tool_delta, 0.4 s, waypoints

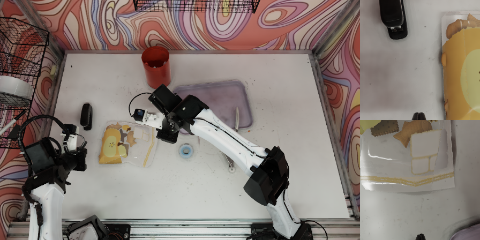R -64 784 289, -37 93 7, 22 1 98, 0. L -342 817 235, 6 80 60, 100 0 -9, 0. Camera 906, 0 92 39, 100 0 0

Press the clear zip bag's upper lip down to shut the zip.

R498500502500499500500 L500500500500500500500
